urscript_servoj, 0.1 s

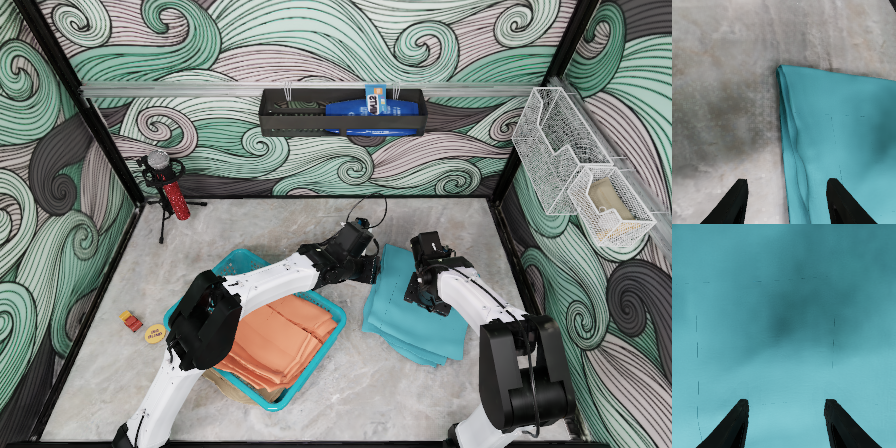R joints 9 91 58 -40 9 33, 336 -277 76, 32 -12 -94, -41 -91 -2, 56. L joints -47 134 109 -23 -4 -28, 424 -137 86, 50 -45 -74, -39 -88 27, 56. Camera -125 -63 890, 65 0 -76, 0 -100 0
servoj([0.1561, 1.5950, 1.0176, -0.6936, 0.1655, 0.5674]) # right
rq_move(104) # right
servoj([-0.8243, 2.3337, 1.8977, -0.4031, -0.0666, -0.4823]) # left
rq_move(104) # left

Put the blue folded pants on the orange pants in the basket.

servoj([0.1044, 1.5546, 1.0435, -0.7493, 0.1165, 0.5258]) # right
servoj([-0.8224, 2.3281, 1.8992, -0.4026, -0.0644, -0.4813]) # left
